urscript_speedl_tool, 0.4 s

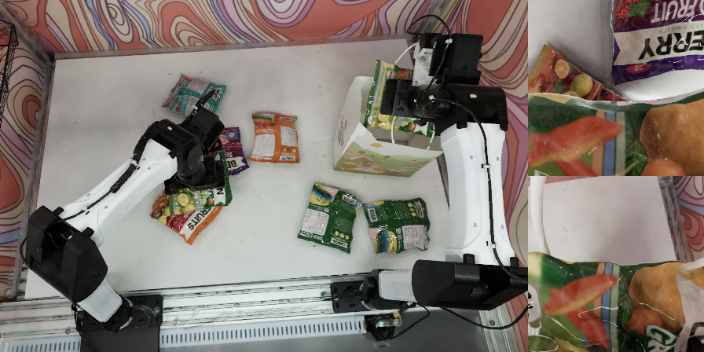R 294 621 374, 5 83 55, 100 0 -9, 81. L -157 787 237, -1 100 -2, 99 1 14, 88. Camera 890, 0 95 31, 100 0 0

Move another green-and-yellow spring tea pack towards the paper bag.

speedl(in_tool([-0.029, 0.000, 0.057, 0.01, -0.17, 0.00]), a=5) # right
rq_move(41) # right
speedl(in_tool([-0.073, 0.088, 0.005, 0.00, 0.01, 0.00]), a=5) # left
rq_move(22) # left
